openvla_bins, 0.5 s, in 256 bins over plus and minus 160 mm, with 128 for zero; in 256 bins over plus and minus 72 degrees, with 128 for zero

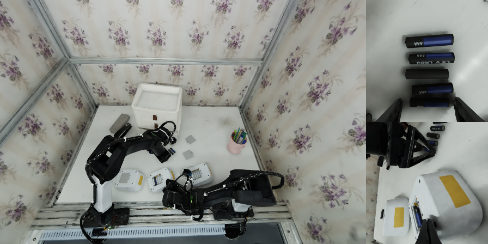R -75 306 808, -49 -21 85, 64 57 51, 0. L -119 207 954, 14 52 85, 65 60 -47, 60. Camera 882, 3 -64 -77

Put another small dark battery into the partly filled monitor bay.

128 128 128 128 128 128 0 129 127 126 128 128 128 98
